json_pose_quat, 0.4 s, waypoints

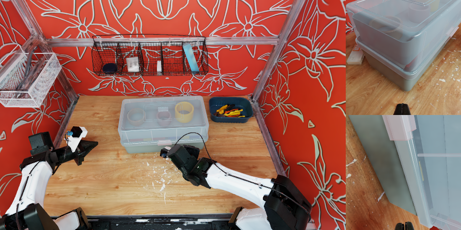R 286 -115 136, 80 -2 -60, 58 -23 78, 0. L 287 275 196, 62 -69 -38, -74 -67 0, 0. Camera -132 -56 877, 64 1 -76, 0 -100 -1
{"right": {"position": [0.286, -0.115, 0.136], "rotation": [0.286, 0.703, 0.551, 0.346], "gripper": 0.000}, "left": {"position": [0.287, 0.275, 0.196], "rotation": [0.225, 0.759, -0.338, 0.509], "gripper": 0.000}}

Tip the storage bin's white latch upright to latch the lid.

{"right": {"position": [0.290, -0.110, 0.142], "rotation": [0.281, 0.703, 0.542, 0.365]}, "left": {"rotation": [0.226, 0.759, -0.338, 0.509]}}
